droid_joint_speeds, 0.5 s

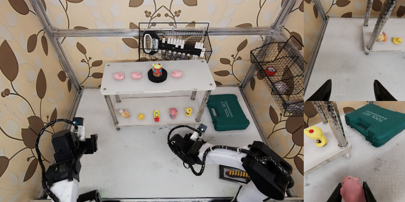R joints 49 94 46 -20 58 73, 304 -162 91, 77 -41 -49, -52 -84 -13, 30. L joints 16 40 42 -41 13 10, 246 336 216, 81 0 -59, 0 -100 0, 65. Camera -117 51 882, 64 1 -77, -1 -100 -2

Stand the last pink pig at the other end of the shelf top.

[-0.14, -0.56, 0.58, -0.51, -0.58, -1.04, 0.71, 0.00, 0.00, 0.00, 0.00, 0.00, 0.00, 0.30]
